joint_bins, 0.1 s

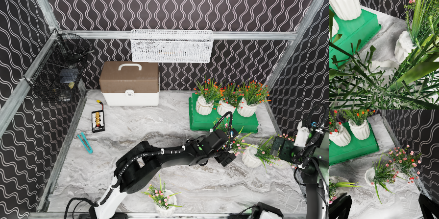R joints -22 45 65 -65 0 0, 200 -386 279, 65 -26 -71, -37 -93 0, 98. L joints -62 124 90 -2 -2 -1, 290 -219 110, 41 -69 -60, -86 -51 0, 92. Camera -129 61 894, 63 0 -77, 1 -100 1

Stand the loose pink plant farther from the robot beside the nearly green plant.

128 128 128 128 128 128 255 127 134 126 136 128 128 217
